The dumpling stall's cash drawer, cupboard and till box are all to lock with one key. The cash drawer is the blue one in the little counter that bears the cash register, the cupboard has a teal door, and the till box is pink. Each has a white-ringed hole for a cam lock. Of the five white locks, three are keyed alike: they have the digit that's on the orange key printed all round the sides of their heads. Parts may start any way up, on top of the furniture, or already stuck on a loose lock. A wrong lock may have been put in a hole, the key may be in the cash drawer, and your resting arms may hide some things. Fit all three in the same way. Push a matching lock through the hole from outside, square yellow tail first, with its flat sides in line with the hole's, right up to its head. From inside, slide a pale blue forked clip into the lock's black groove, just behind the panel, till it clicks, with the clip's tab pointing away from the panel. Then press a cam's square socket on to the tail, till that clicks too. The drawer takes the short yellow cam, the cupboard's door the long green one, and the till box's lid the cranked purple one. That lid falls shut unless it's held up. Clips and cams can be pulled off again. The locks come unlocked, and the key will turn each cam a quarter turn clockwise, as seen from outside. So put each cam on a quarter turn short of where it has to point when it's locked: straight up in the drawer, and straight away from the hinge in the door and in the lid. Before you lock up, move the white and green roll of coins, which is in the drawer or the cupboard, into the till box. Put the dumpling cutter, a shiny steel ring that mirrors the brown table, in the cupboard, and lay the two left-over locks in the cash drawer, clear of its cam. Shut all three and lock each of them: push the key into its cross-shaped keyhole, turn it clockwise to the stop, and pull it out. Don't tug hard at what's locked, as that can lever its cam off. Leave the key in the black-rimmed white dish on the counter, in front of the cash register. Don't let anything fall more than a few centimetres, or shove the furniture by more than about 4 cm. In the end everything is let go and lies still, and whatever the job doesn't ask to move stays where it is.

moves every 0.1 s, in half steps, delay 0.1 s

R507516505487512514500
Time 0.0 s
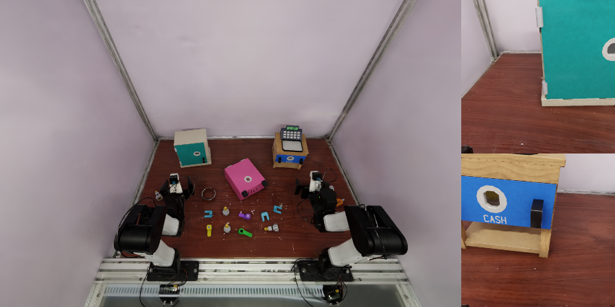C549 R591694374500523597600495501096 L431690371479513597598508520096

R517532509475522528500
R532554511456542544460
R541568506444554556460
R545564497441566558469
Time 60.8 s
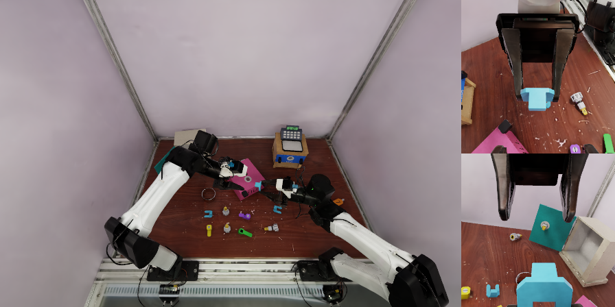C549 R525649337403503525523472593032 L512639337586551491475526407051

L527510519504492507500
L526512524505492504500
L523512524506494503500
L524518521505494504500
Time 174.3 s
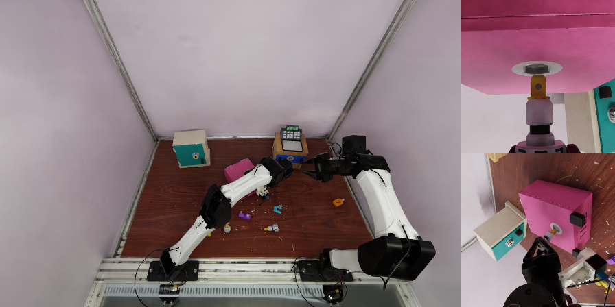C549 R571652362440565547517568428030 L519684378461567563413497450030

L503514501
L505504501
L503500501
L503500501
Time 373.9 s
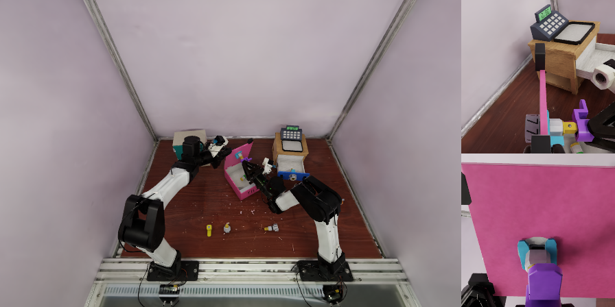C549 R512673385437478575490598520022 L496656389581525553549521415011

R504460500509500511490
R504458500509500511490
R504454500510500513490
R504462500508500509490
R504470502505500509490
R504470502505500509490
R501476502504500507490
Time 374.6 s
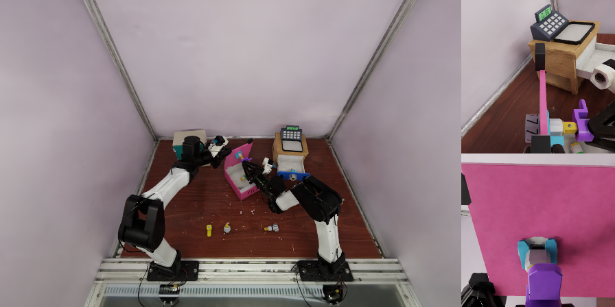C549 R512673385437478574490598520022 L496656389581525553549521415011

R501482502501500506490
R499488503500500504490
R499490503
R497490506
R495490507498498504490
R494490506
R494490506
R495490507
R495490507
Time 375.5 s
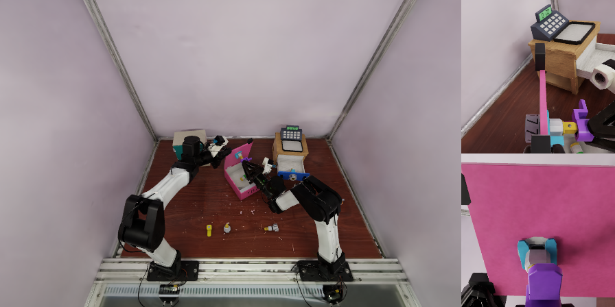C549 R512674385436479574490598520022 L496656389581525553549520415011

R494490506
R496490505
R496490505
R496490505
R505494493
R511498482500500504490
R513500479
R516502472499498503490
R516498472
R512494477
R506482487
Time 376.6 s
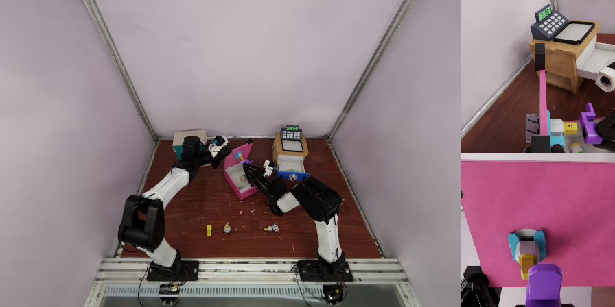C549 R514677383436481575492598517022 L496656389581525553549521415011

R500474496503500505490
R497472502
R495472503
R495472507
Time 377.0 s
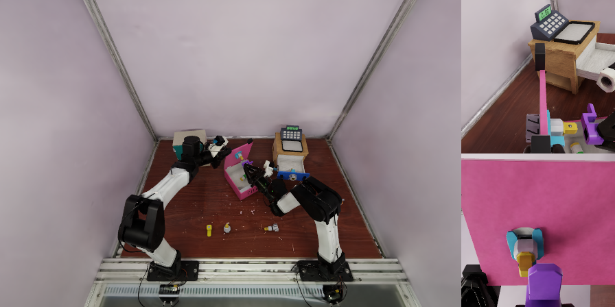C549 R513676383436480574491598518022 L496656389581525553549521415011

R495476507
R498482504
R500484500
R501488497
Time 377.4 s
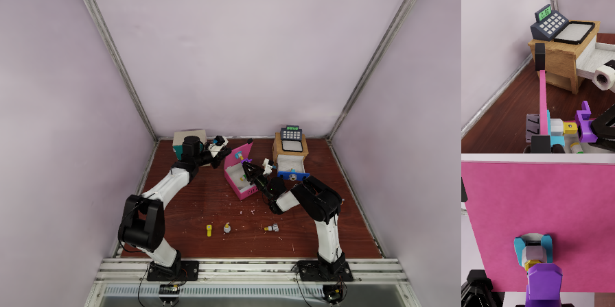C549 R513675384436479574491598519022 L496656389581525553549521415011

R501486497
R501486497
R501486497
R501484497
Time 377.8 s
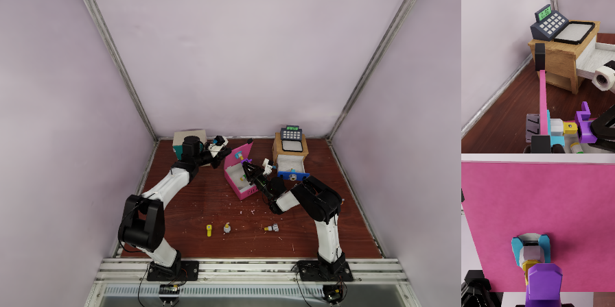C549 R513675385436480574491598518022 L496656389581525553549521415011

R503484498
R503484498
R503490498
hold
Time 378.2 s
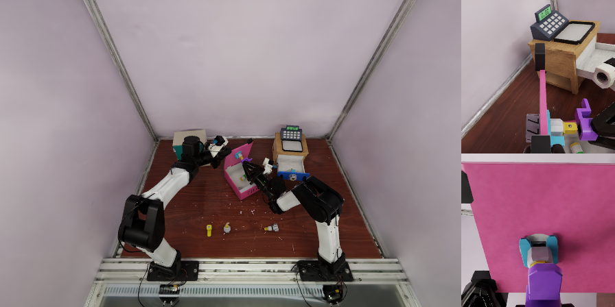C549 R513673384436479574490598519022 L496656389581525553549521415011

hold
hold
hold
hold
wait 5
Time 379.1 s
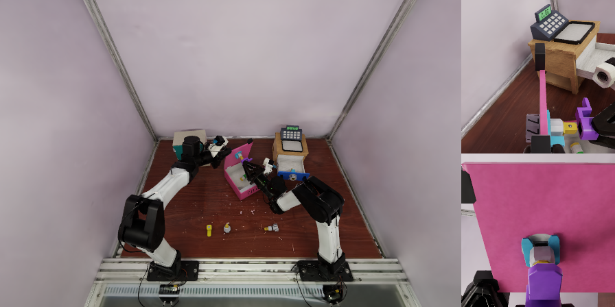C549 R513673384436479574489598519022 L496656389581525553549521415011

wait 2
R498500504
R497502506
R498500508
R496500509
R494500510
R493500511
R494498513
R493500516
R494502513
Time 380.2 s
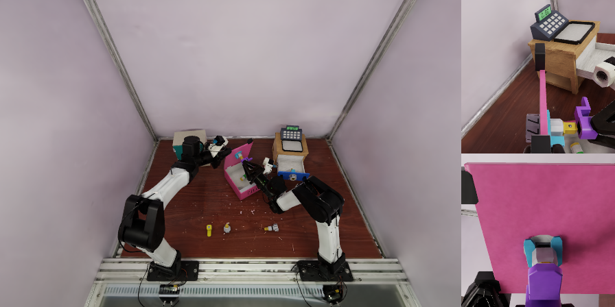C549 R512672385436478574489598519022 L496656389581525553549521415011

R495504512
R496506509
R496506509
R496506509
R496506509
R496506509
R496506509
R499506505
R498508501
R499508498498502501490
R501510497
R501510497
R502510499
R502510499
R502510499
R502510499
R503508498
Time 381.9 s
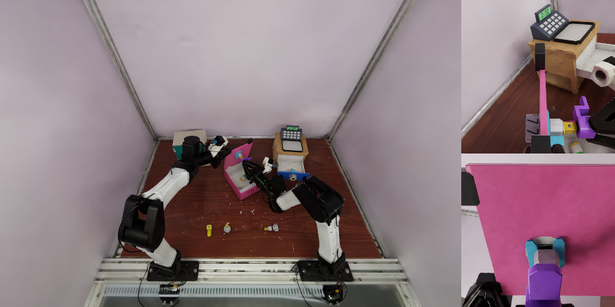C549 R512672385436478574489597519022 L496656389581525553549521415011

R503508498
R503506498
R501504497
R500502496
